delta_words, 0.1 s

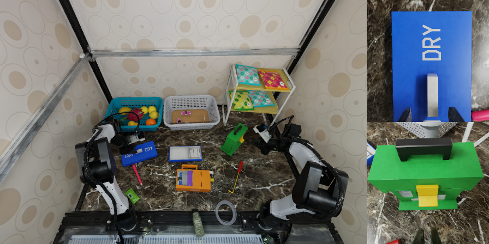R 373 734 471, -56 62 54, 70 0 72, 8. L -274 807 469, 38 91 14, 35 0 -94, 37. Camera 875, 0 77 64, 100 0 0

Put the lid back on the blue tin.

R right 0 tipaway 0 close 1 L right 9 down 14 away 1 tipright 1 open 1
